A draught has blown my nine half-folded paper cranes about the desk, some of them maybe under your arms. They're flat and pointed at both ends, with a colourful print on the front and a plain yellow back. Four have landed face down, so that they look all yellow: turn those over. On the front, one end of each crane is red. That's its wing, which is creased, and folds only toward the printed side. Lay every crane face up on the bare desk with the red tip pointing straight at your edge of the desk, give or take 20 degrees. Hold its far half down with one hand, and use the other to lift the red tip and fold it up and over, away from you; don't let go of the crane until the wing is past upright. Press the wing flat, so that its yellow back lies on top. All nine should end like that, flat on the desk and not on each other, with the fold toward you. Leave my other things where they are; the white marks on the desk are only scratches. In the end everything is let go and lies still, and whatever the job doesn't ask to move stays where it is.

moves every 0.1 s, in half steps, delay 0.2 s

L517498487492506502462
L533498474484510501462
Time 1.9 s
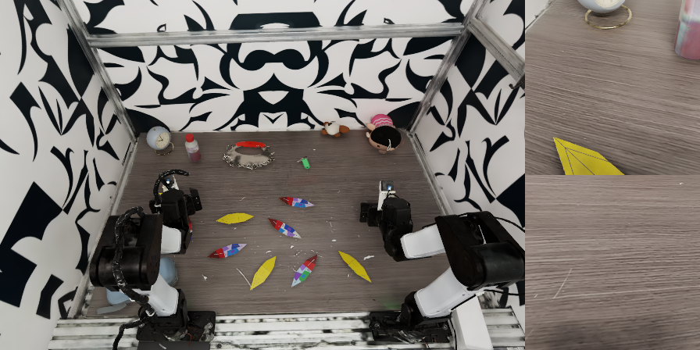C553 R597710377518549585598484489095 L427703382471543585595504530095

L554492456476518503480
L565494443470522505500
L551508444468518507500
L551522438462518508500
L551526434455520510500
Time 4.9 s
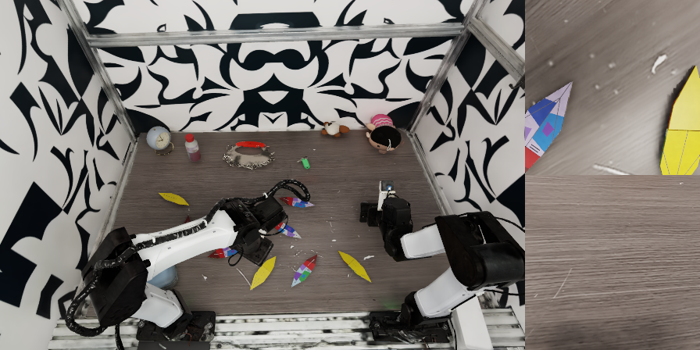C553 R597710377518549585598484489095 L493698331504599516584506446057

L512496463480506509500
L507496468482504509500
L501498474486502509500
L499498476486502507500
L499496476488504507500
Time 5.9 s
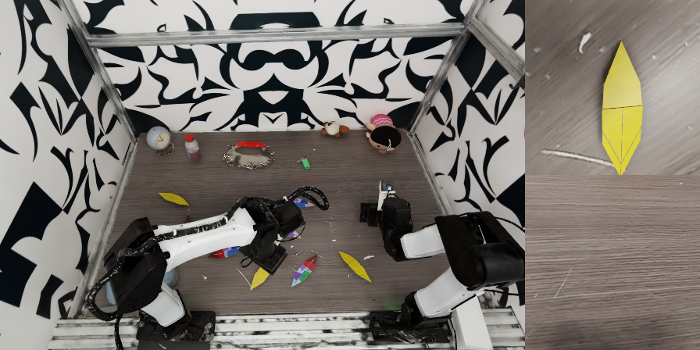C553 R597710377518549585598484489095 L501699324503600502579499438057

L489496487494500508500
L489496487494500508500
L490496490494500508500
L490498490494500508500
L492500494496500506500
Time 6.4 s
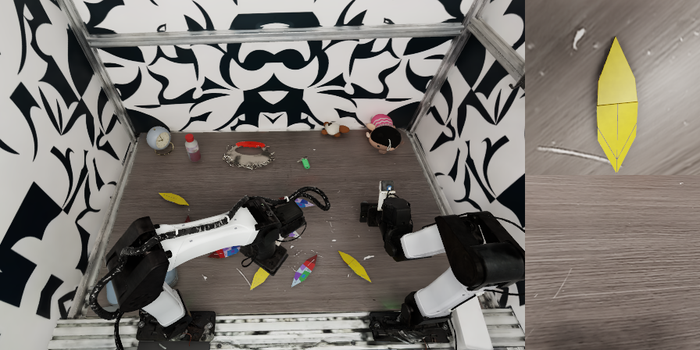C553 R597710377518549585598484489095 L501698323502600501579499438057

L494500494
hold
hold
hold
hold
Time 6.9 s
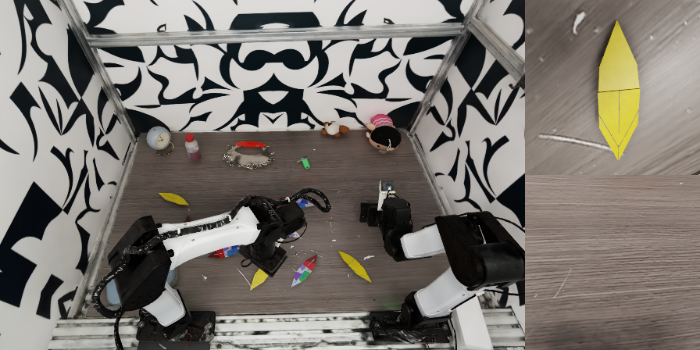C553 R597710377518549585598484489095 L500698322499600498579500438057

hold
L508530506500498500515
L516558511502498498515
L514556511502498498508
L510566506
L512562509
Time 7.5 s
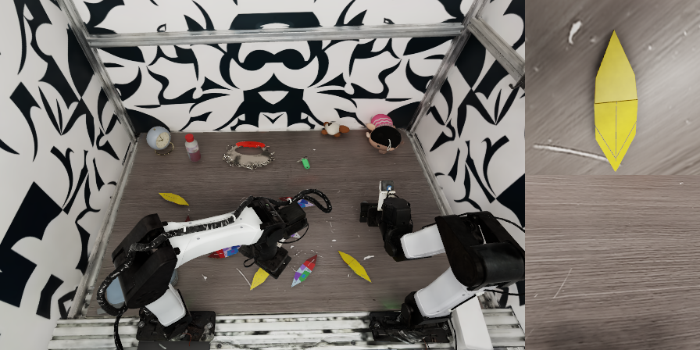C553 R597710377518549585598484489095 L501703323498600498579500439072

L512564509
L508558506
L506548504
L502532502
L500524500
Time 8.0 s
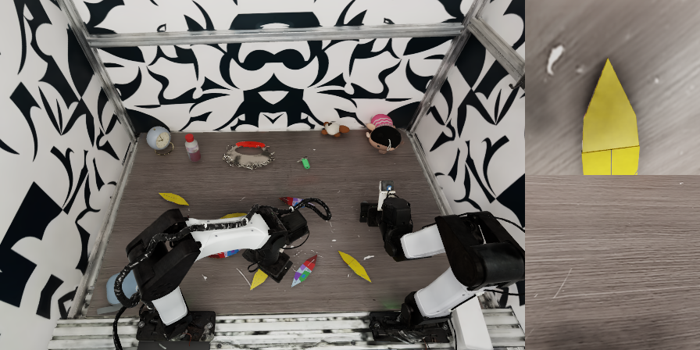C553 R597710377518549585598484489095 L503712324499600498579500439072

L498516500
L494516498
L492516496
L490516496
L490516496
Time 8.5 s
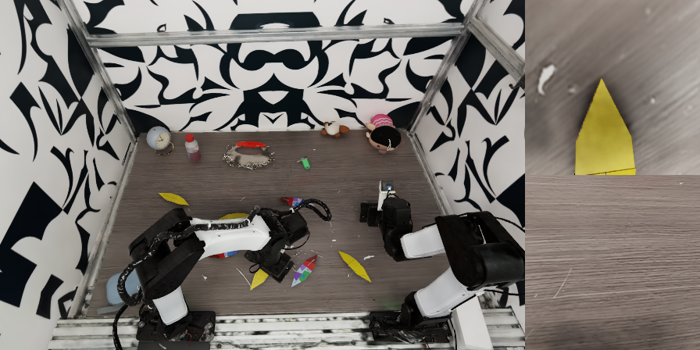C553 R597710377518549585598484489095 L504714324501600500579499439072

L490522494
L490526496
L496520498
L500516500
L502516502
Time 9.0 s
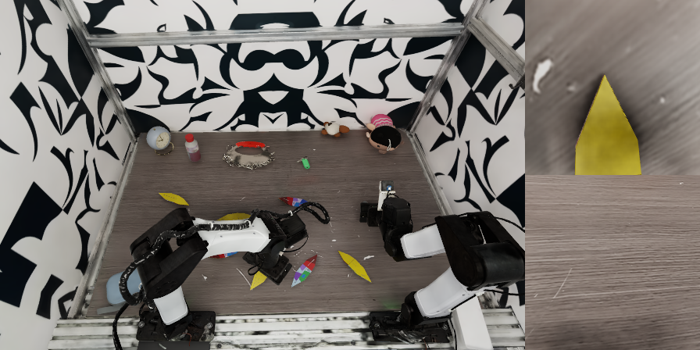C553 R597710377518549585598484489095 L503717324499600499579500439072

L500516500
L498516500
L498516500
L500512500
L500512500
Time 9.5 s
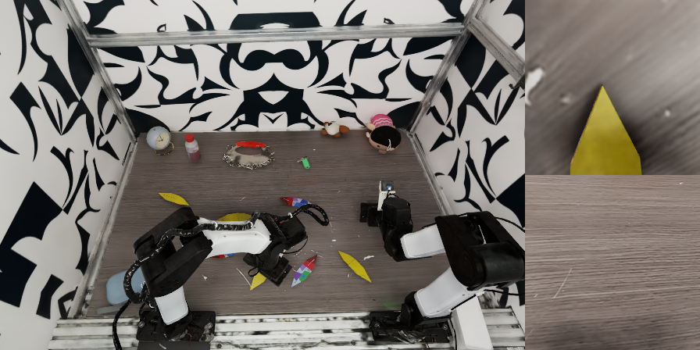C553 R597710377518549585598484489095 L503719324500600499579500439072

L500508500
L498506500
L498504500
L496504498
L496502498
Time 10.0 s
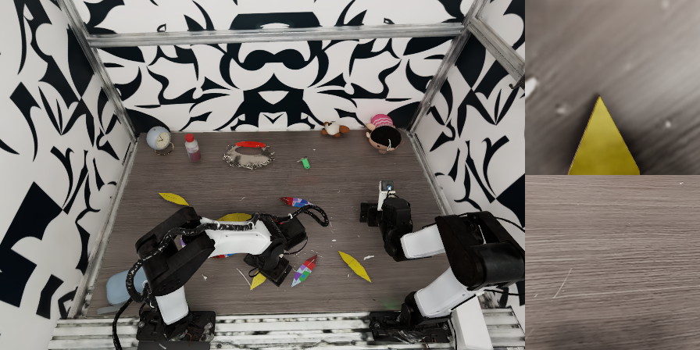C553 R597710377518550585598484489095 L503720324500600499579500439072

L498502500
L498502500500498502460
L498502500500498502460
L498502500500498502472
L498500500500500502493
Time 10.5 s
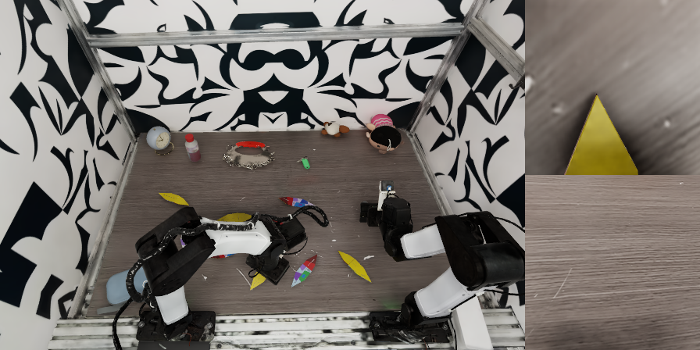C553 R597710377518550585598484489095 L504721324500600499580499439033

L498500500500500502495
L498500500500500502495
L498500500500500502495
L498500500500500502505
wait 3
L498470500
L498440500
L502412506506506498500
L509392514514512491500
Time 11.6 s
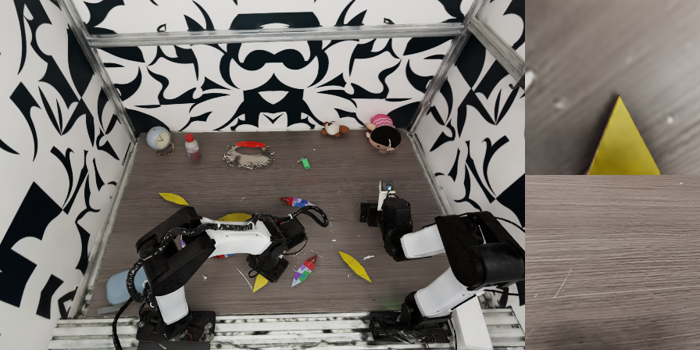C553 R597710377518550585598484489095 L503720323498600498580500440032

L509400514517514489500
L509418518525524487500
L509438524531532489500
L511448531537538486500
L514454537541542484500
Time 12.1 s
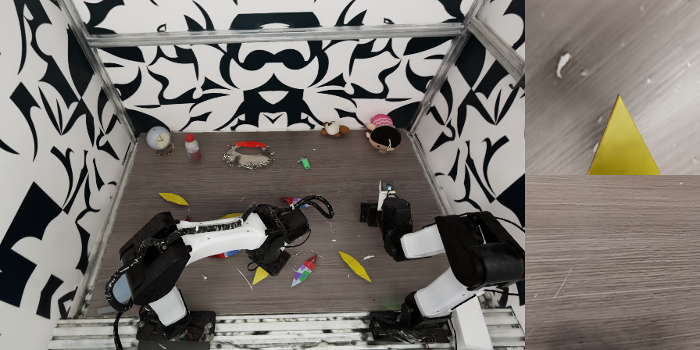C553 R597710377518550585598484489095 L504706325501600506575503434032

L516460539545544482500
L524464543547544480500
L528462545549544478500
L534460550549544476500
R488492499496496508469 L538458550549546474500
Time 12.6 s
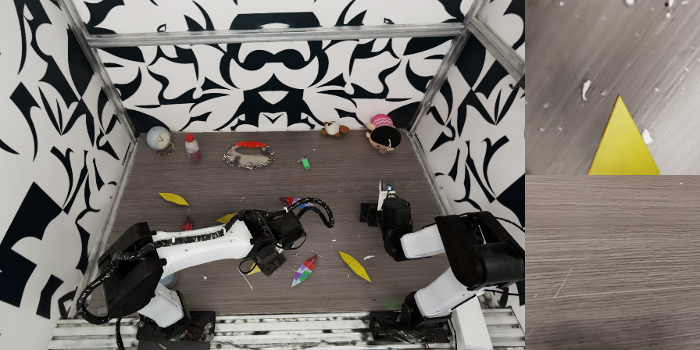C553 R597710377518550585598484489095 L504702329510597524557514419032

R476482497491492516469 L540456550551546474500
R456472496487486529483 L540454550551546472500
R442462499484482539500 L544450552553546472500
R432468495478478547500 L544448554553544470500
R427480485472476549500 L545446556555544471500
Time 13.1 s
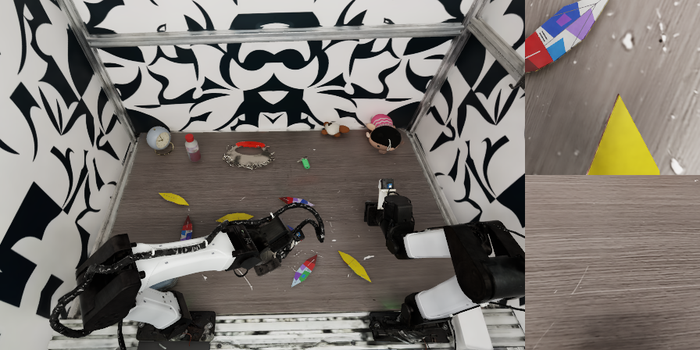C553 R594707377511553584599490494065 L506701332524590537538527411032

R425486478468476551500 L546444554556544469500
R425484476468476551500 L550442552556546467500
R425478478468476553500 L554436549556548465500
R425472478470476553500 L556432549556548465500
R425468478472476553500 L558420545556550463500
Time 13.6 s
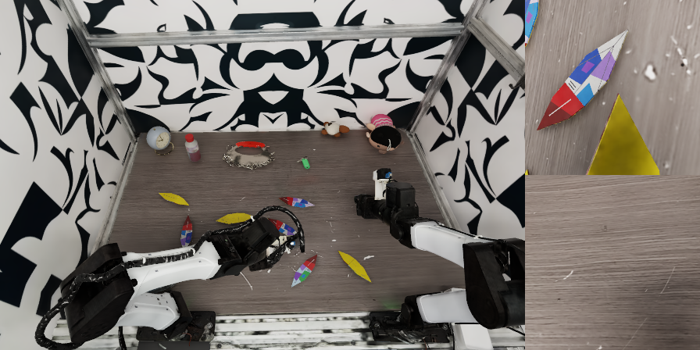C553 R580702376480564574598520509065 L507702339541577548517546413032

R425466478472476553500 L556412545558552463500
R425466480472476553500 L554408543560552463500
R425468480472474553500 L552410538560552463500
R425472480470474553500 L552412534560554465500
R425472478470474553500 L551412532562554465500
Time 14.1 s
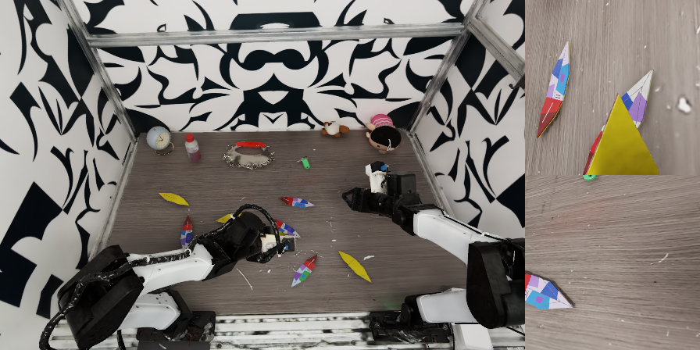C553 R568696374455564562587546516065 L510700344559563550503560420032

R425468480470474553500 L549408530564554465500
R425464480472474553500 L547406526564554463500
R423464480472472553500 L543404524566556463500
R421462478473472555500 L539404520566556465500
R419460480475470555500 L537402518568556465500
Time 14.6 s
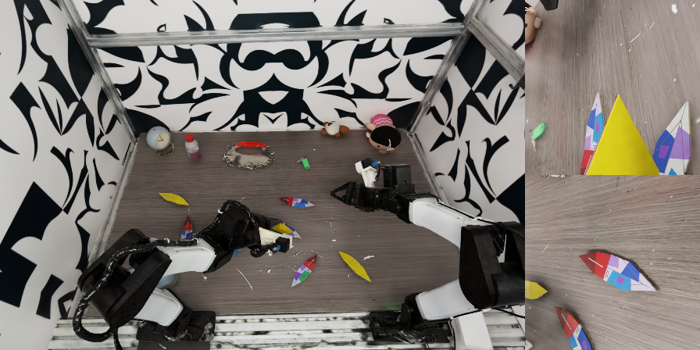C553 R557693373431556545568571516065 L514698350577547544492575434032

R421456482477470555500 L539398518570556465500
R422452488479472555500 L539394522574556463500
R422450488481472555500 L535396522574554463500
R424450488481472555500 L529402517574554465500
R426452489481470555500 L525410513572554467500
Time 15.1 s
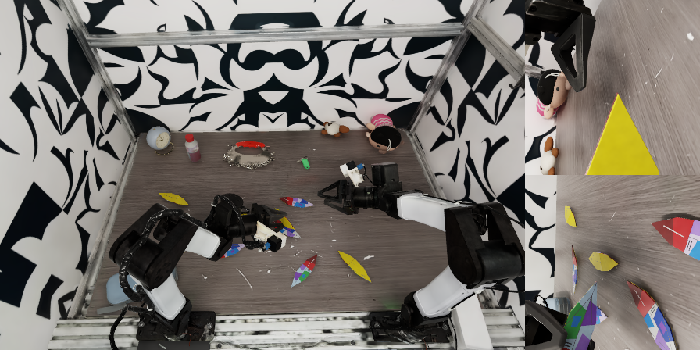C553 R542690370410537524540592508065 L519694355592527528487589456032

R433458485484472553500 L520416511570550469500
R439462481484472549500 L516424507565548471500
R453464480488476539500 L510432498557540477500
R465462484495480532500 L506440494551534480500
R475462487501486522500 L502446490541524484500
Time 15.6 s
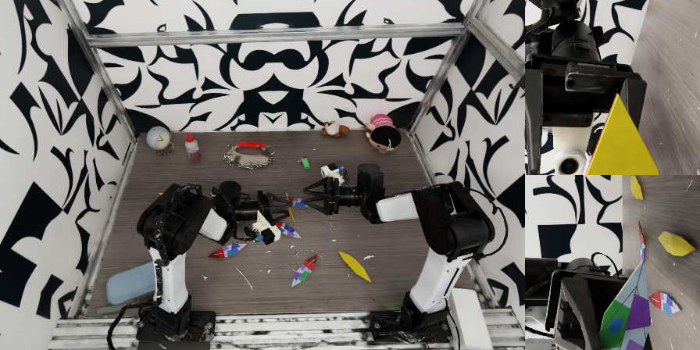C553 R530688369401513510513599498065 L522690360599511510492597479032

R474470489503490514500 L498454492533516487500
R480478491504494508500 L496460494527510489500
R486484495504496504500 L496462498524506491500
R492492500 L496464500522506491500
R494496502 L496466500522504491500
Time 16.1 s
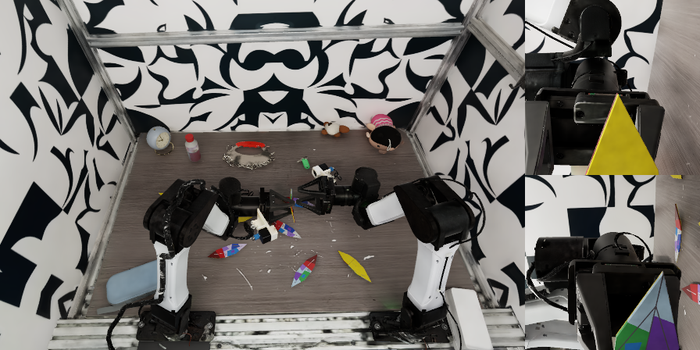C553 R526684367400503503502600496065 L523687359600505501495599490032

R494496502 L498468500518504493500
R494496502 L498474500514502495500
R486496501 L500482500508502496500
R480498503 L500488500
R478500503 L500490502
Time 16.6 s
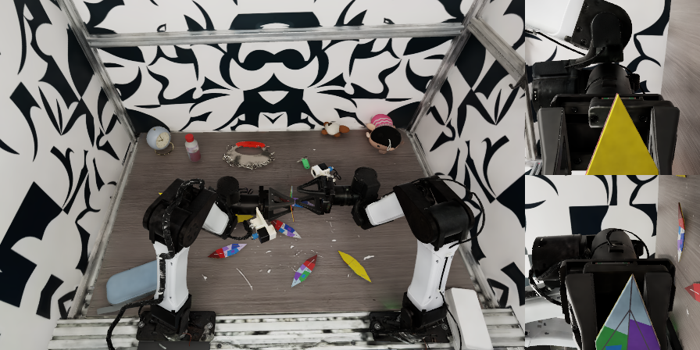C553 R525683367400502502502600497065 L523684359600502499498600498032

R480502503 L500494502
R488502505 L500496502
R488504507
R486504507
R486504507
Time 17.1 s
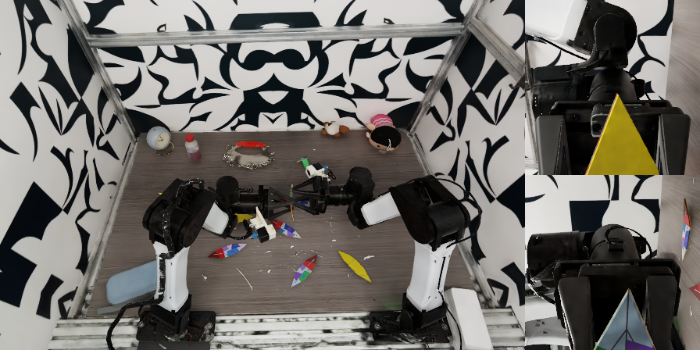C553 R521683366400502501502600498065 L523683359600501499499600500032

R490502506500502500492
R496502508500504500492
R500502508500504500487
R500502506500504500491
R500502506500502500489
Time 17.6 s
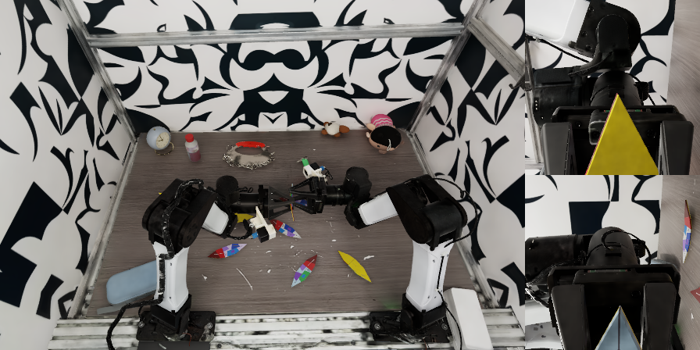C553 R519683366400502501502600498055 L523682359600501499499600500032

R498504504500502500494
R498502504500502500481
R500500502500502500484
R500498502500500500492
R500498500500500500495
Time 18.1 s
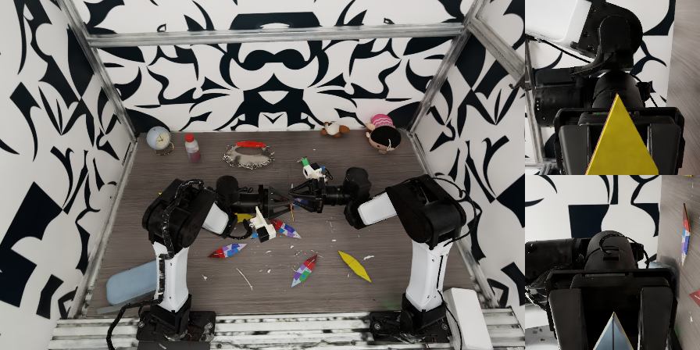C553 R519684367400502502502600497034 L523682359600501499499600500032

R500498500500500500495
R500498500500500500495
R500498500500500500505
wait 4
L500502498500500502526
L500502498500500502526
L500500498500500500516
L500496498
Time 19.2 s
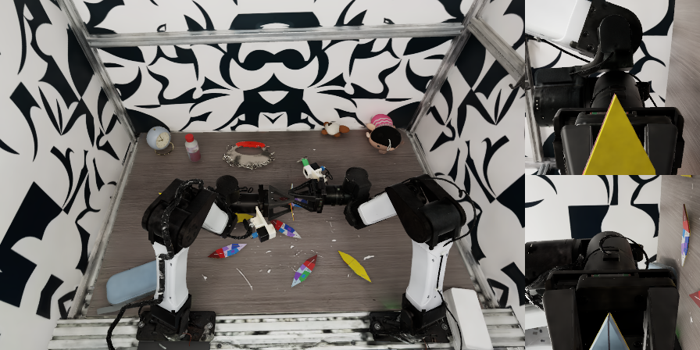C553 R519684367400502502502600497032 L523683359600502499498600498049

L500494498
L500494498
R506498498 L488496499
R512498499 L476496499
R528500499 L456498498
R540500498 L444500495
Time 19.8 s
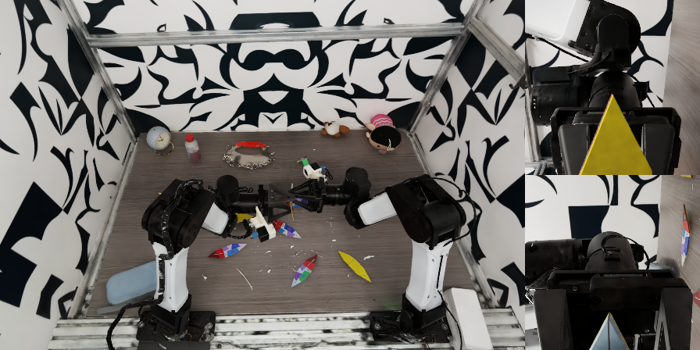C553 R519684367400502502502600497032 L522683359600502499498600498057

R546502498500500490500 L458500490
R542504494501498480500 L481500487
R539508490502496464500 L497502484500506500500
R541522490498494454500 L499504486
R547540490493494446500 L499504488
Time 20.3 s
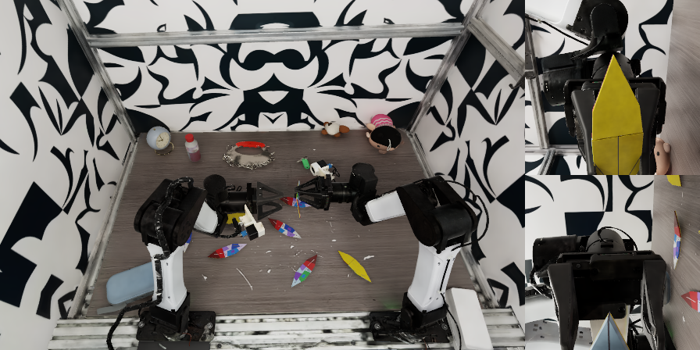C553 R525682369400506504506600499032 L515682361600501502499600501057

R555562487487496437500 L501504488
R561572479483498431500 L500504490
R565570473485496427500 L500502494
R566566469487496429500
R566566465487496431500
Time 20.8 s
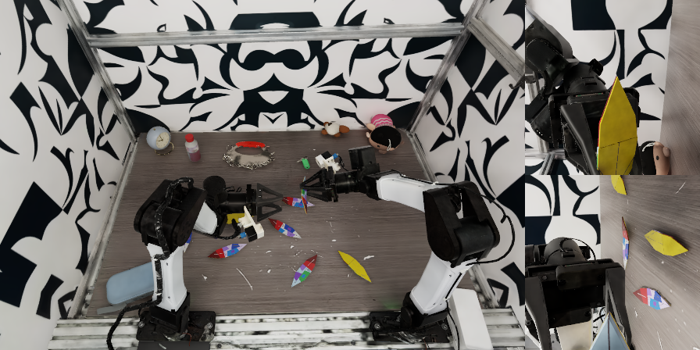C553 R531685373408538505538592502032 L514682359600501500499600500057

R566570467485496433500
R565566473487496435500
R561566479489496437500
R561572481487498437500
R559578479485498437500
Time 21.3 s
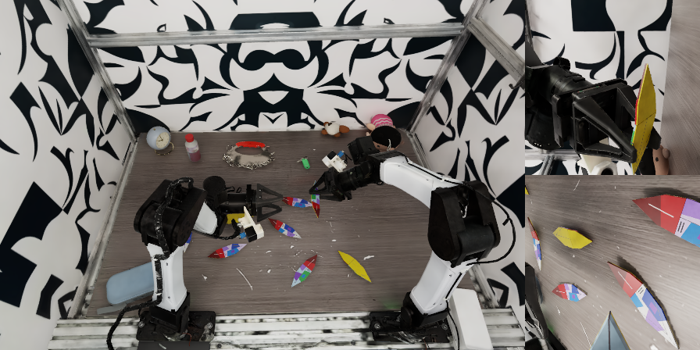C553 R541692373429570506570571503032 L514682359600501500499600500057

R557576479485498437500
R559572481487498437500
R561570483487498437500
R561558483487498435500
R563546483487500435500
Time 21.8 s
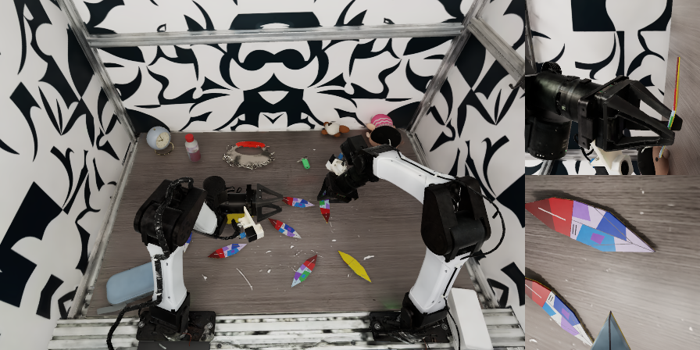C553 R549702374458591505591542502032 L514682359600501500499600500057

R561550483487500439500
R561558481487502443500
R555572477486502451500
R547576476486504459500
R535556476487504473500
